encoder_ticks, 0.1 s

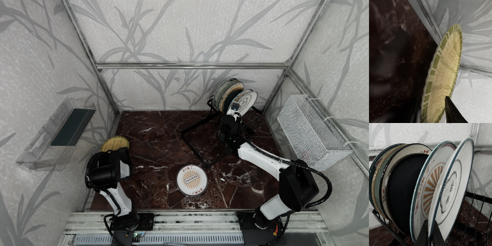R joints 31 91 62 22 53 10, 450 -192 304, 92 -37 -7, -38 -92 -6, 5. L joints 14 104 24 46 -23 -104, 351 456 24, 65 55 -52, 40 33 86, 34. Camera -115 58 897, 64 0 -77, -1 -100 0
2403,3086,2756,2295,2650,2156,5,2203,3233,2322,2575,1788,862,34

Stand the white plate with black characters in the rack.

2404,3083,2751,2268,2654,2159,18,2199,3228,2322,2566,1782,859,0
